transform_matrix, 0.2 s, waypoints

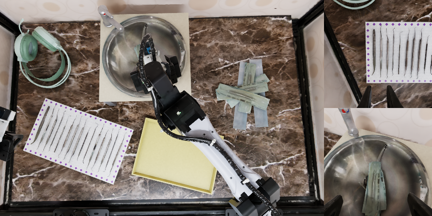R 509 43 207, 74 27 -62, 35 -94 1, 94. L 293 482 151, 30 -12 -95, -34 -94 1, 20. Camera 282 2 885, 13 1 -99, -1 -100 -2
right matrix: 0.578 0.349 0.738 0.509 0.227 -0.937 0.265 0.043 0.784 0.014 -0.621 0.207; gripper: 0.094
left matrix: 0.889 -0.344 0.303 0.293 -0.323 -0.939 -0.119 0.482 0.325 0.008 -0.946 0.151; gripper: 0.020

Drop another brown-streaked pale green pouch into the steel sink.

right matrix: 0.548 0.411 0.729 0.497 0.263 -0.912 0.316 -0.005 0.794 0.019 -0.607 0.231
left matrix: 0.889 -0.343 0.304 0.291 -0.324 -0.939 -0.112 0.482 0.324 0.001 -0.946 0.150; gripper: 0.021
